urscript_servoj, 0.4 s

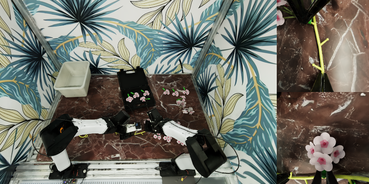R joints 28 79 33 -19 -5 36, 243 -154 22, 31 28 -91, -7 -95 -32, 9. L joints -52 105 54 -10 19 27, 203 -48 14, 1 -56 -83, -100 -9 4, 4. Camera -99 -74 880, 60 -2 -80, -2 -100 1
servoj([0.4919, 1.3813, 0.5751, -0.3278, -0.0908, 0.6343]) # right
rq_move(230) # right
servoj([-0.9133, 1.8347, 0.9438, -0.1679, 0.3276, 0.4738]) # left
rq_move(244) # left

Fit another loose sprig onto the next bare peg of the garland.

servoj([0.5242, 1.3575, 0.5186, -0.2008, -0.0196, 0.6239]) # right
rq_move(249) # right
servoj([-0.9026, 1.8515, 0.9238, -0.1949, 0.2351, 0.4243]) # left
rq_move(255) # left
